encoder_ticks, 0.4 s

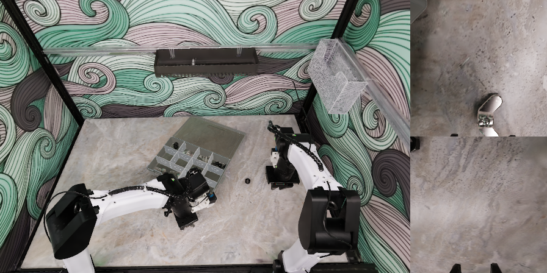R joints -2 92 72 -71 0 -1, 273 -317 117, -1 1 -100, -3 -100 -1, 25. L joints -56 105 73 -51 0 10, 193 1 57, 7 -11 -99, -92 -38 -2, 41. Camera -131 -66 881, 65 0 -76, -2 -100 -2
2026,3093,2866,1236,2045,2037,25,1406,3243,2880,1466,2049,2165,41

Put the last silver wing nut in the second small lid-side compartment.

2026,3093,2866,1236,2045,2037,24,1404,3325,2887,1459,2046,2135,41
